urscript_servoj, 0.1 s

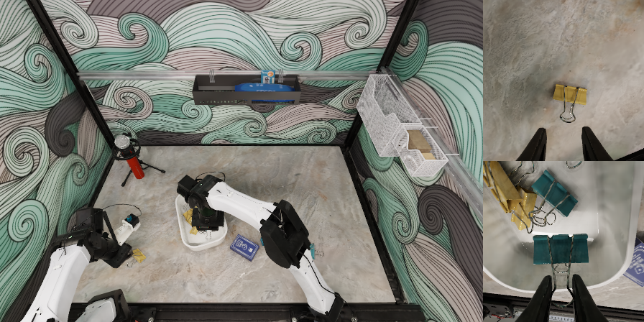R joints 53 126 111 -71 -3 51, 259 57 93, 1 8 -100, 5 -100 -8, 18. L joints 16 54 36 -56 10 44, 181 324 87, 30 -10 -95, -49 -87 -6, 37. Camera -134 -60 893, 66 0 -75, 0 -100 0
servoj([0.9265, 2.2031, 1.9398, -1.2347, -0.0446, 0.8914]) # right
rq_move(205) # right
servoj([0.2767, 0.9495, 0.6220, -0.9788, 0.1738, 0.7663]) # left
rq_move(155) # left

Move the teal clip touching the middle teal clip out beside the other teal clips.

servoj([0.9124, 2.0947, 2.0485, -1.3483, -0.0575, 0.8704]) # right
rq_move(255) # right
servoj([0.1661, 1.0021, 0.7708, -1.1079, 0.1649, 0.6736]) # left
rq_move(153) # left
